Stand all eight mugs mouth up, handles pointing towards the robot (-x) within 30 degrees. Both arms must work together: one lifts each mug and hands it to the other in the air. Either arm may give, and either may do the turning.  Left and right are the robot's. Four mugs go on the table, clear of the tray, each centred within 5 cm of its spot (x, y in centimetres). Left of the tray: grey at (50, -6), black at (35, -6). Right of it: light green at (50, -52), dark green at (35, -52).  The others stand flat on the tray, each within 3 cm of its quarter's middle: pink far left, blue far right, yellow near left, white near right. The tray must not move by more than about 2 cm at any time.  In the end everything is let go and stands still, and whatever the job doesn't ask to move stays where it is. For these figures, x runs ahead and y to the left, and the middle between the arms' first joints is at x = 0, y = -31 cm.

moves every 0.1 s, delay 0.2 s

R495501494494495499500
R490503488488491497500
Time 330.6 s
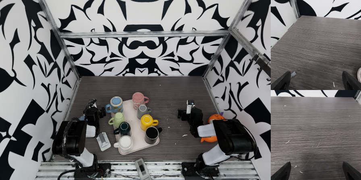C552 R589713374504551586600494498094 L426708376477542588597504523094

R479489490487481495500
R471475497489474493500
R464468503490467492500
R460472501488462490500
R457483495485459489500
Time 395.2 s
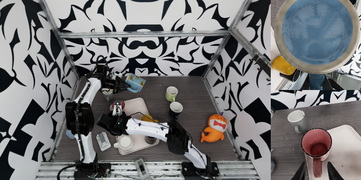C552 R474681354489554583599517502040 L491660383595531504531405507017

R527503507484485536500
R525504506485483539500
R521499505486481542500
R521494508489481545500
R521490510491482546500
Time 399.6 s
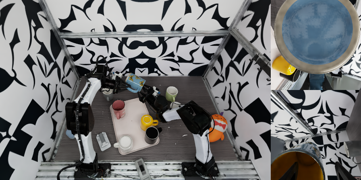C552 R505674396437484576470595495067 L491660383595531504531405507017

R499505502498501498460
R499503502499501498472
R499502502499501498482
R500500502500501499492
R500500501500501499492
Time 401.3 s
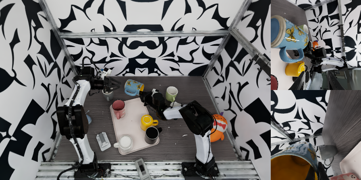C552 R507694396437526573513596477008 L474654381597520517524408469042

R515458493505488468493 L485519500534496502500
R516460493504487467493 L484519501533495502500
R519466492502488466493 L485516501532494502500
R519472490500489464493 L486514501530494503525
R520475488499489464493 L486513500529494503525
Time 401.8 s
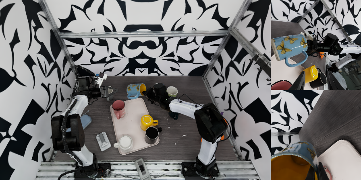C552 R514689395447556564559578480008 L471659375597508521520430432042

R516480484497489463493 L486514501525493503513
R511489481495489463493 L486517500521492502500
R502502477492489462493 L488517503514492502500
R499516475489490462493 L488519507507491500500
R495521477489491465493 L490518512500491499500
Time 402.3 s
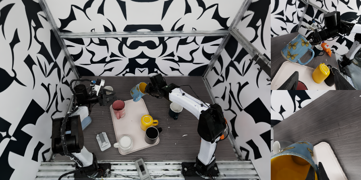C552 R517681392471577557590542489008 L469662369598502520519459411066

R494519481491493468493 L491519515495490498500
R495519487494495476493 L492517516492489497500
R496520490497497482493 L492517517491489497500
R504521490497500489493 L491518517490489497500
R509520492497502493493 L491518518489489496500
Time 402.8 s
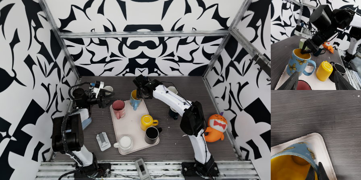C552 R510690388494588547600507500008 L468662367598502519518468407066

R510511495498503497493 L492517517490489496500
R509507496499503498493 L494512515492490497500
R507503497500503499493 L496503512497492499500
R506500498500503500493 L497497509500495500500
R505500498500503500493 L498496505502497500500
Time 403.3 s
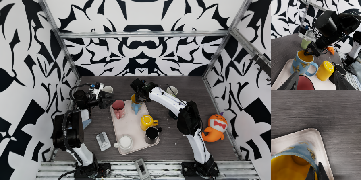C552 R511696385501590544600498503008 L467668370597502525524458413066

R505500498500503500493 L499493502503499501500
R505499498500503500493 L500493500504500501500
R504498498500503501493 L501494499503501501500
R502495499 L501493499503501501500
R501494500 L501494499
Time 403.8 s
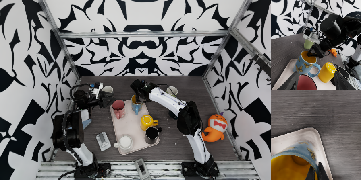C552 R512698385502590543600497502008 L466669372596502529527457414066

R501492501 L501496499
R500493500
R500493500
R500493500
R500493500
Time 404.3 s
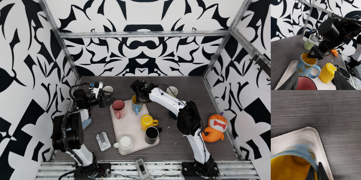C552 R512698385503590543600497500008 L466667372596502529527459413066

R500494500
R500497500
hold
hold
hold
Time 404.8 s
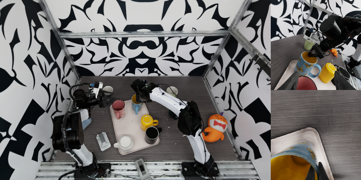C552 R512696385502590544600498500008 L466667372596502529527459413066

R499504501499500498493
R498507502499500497493
R499510502499500497493
R499513503
R498518503
R498522502
R499525501498500497493
